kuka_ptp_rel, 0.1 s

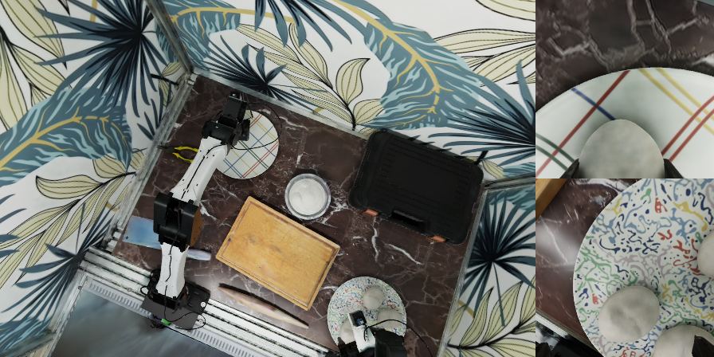R joints 23 52 40 -69 -4 -18, 132 -230 96, 9 15 -98, 67 -74 -5, 90. L joints 4 141 119 -43 -6 -15, 576 368 28, 41 14 -90, 34 -94 1, 52. Camera 331 141 909, 14 6 -99, 42 -91 0

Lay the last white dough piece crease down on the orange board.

R: PTP_REL {A1 -0.78, A2 -0.39, A3 0.02, A4 1.10, A5 -1.66, A6 -1.15}
R: GRIP(90.9)
L: PTP_REL {A1 0.37, A2 -1.47, A3 0.56, A4 -1.90, A5 2.71, A6 -0.14}
L: GRIP(37.4)
